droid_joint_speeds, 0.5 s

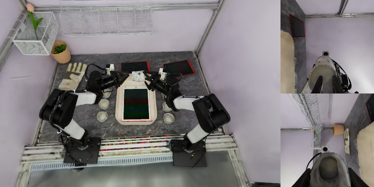R joints 28 91 35 56 -25 91, 353 -40 215, 61 79 -2, -3 -1 -100, 61. L joints -19 90 34 56 40 -88, 353 66 222, 50 -86 -1, -1 -1 100, 13. Camera -171 -7 916, 50 -1 -87, 2 -100 2

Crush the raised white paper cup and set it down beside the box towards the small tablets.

[0.00, 0.00, 0.00, 0.00, 0.00, 0.00, 0.38, 0.01, 0.00, 0.01, -0.02, 0.02, -0.01, 0.86]
